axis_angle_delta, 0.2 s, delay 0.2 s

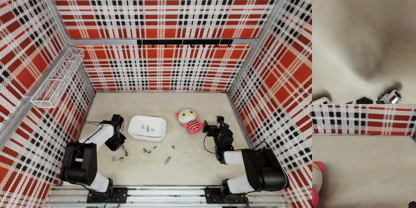R 379 -306 116, 97 -6 -22, -5 -100 4, 87. L 248 289 40, 0 8 -100, 76 -64 -5, 19. Camera -114 51 886, 64 0 -77, 0 -100 0

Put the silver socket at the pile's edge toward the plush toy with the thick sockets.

right position: 0.0 0.0 0.0
left position: 1.1 1.4 -2.1; rotation: 0.26 -0.92 0.31 3.8; gripper: 0.0
